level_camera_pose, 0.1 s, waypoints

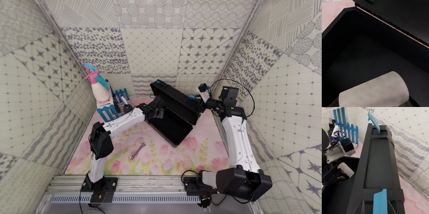R 187 444 427, -68 34 65, 65 -14 75, 22. L -25 638 478, 13 77 63, 98 0 -20, 66. Camera 802, 0 77 64, 100 0 0
R547611357432534565565486575022 L494660369513577563598500480066

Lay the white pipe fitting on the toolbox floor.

R547611357433534566565486574021 L494659369513577563598500480025
